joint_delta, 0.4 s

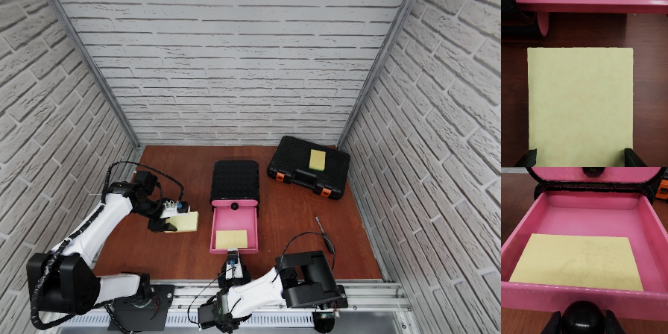R joints 100 106 57 -53 68 103, 106 -9 97, 93 9 -37, 10 -100 1, 31. L joints -4 75 59 -68 26 81, 221 212 143, 6 -45 -89, -100 -5 -4, 57. Camera -116 -56 882, 63 -1 -78, 0 -100 1

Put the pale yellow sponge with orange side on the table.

R500500500500500500490 L626670428670502680490
